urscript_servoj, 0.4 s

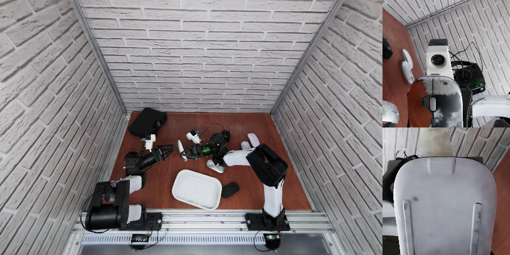R joints 40 116 59 58 -65 71, 268 109 195, -23 97 1, 32 8 -94, 56. L joints 3 77 15 71 63 -77, 287 170 219, 50 -86 6, -33 -13 93, 80. Camera -111 83 882, 63 -2 -78, 0 -100 2
servoj([0.6945, 2.0252, 1.0368, 1.0118, -1.1262, 1.2435]) # right
rq_move(101) # right
servoj([0.0602, 1.3461, 0.2688, 1.2333, 1.1016, -1.3389]) # left
rq_move(34) # left

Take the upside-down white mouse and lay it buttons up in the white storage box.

servoj([0.6967, 2.0147, 1.0432, 1.0719, -1.0993, 1.2781]) # right
rq_move(142) # right
servoj([0.0504, 1.3532, 0.2656, 1.2676, 1.0787, -1.3572]) # left
rq_move(35) # left
